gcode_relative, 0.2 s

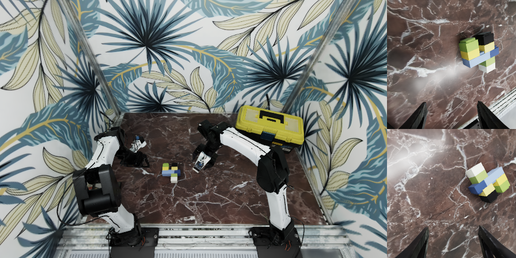R 294 23 111, -21 42 -88, 51 82 26, 64. L 286 301 112, 3 -42 -91, -24 -88 40, 64. Camera -111 60 885, 63 -1 -78, -1 -100 1

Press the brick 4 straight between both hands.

M2
